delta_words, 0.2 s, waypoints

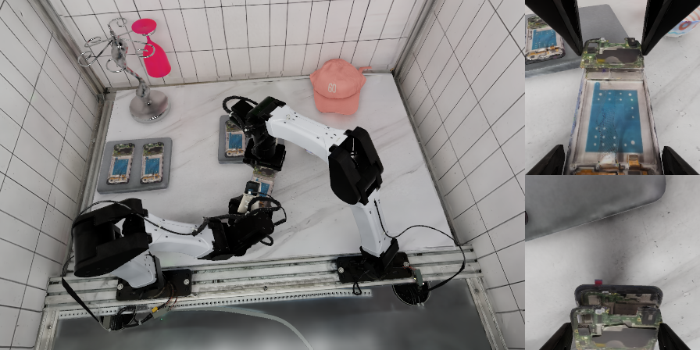R -4 805 462, 0 100 -1, 97 0 -26, 63. L -31 828 359, 23 50 83, 96 0 -27, 73. Camera 901, -1 88 48, 100 1 0

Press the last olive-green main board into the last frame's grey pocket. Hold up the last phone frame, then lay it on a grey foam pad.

R right 3 down 4 tipaway 1 tipright 1 close 41 L close 41
